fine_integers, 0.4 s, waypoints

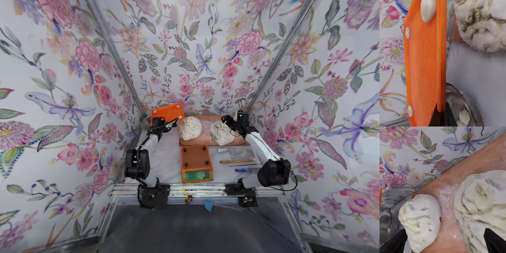R 440 -236 257, 80 23 -55, -18 -78 -60, 92. L 478 252 196, 86 -22 -46, -50 -20 -84, 3. Camera -127 59 893, 63 0 -78, 0 -100 0
44013,-23649,25681,-23235,6045,-11183,9235,47803,25154,19591,-17038,15868,-12466,255

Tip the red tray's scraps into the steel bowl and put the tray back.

44013,-23649,25685,-23218,6035,-11186,9320,48876,24586,22447,-16043,15668,-13261,0
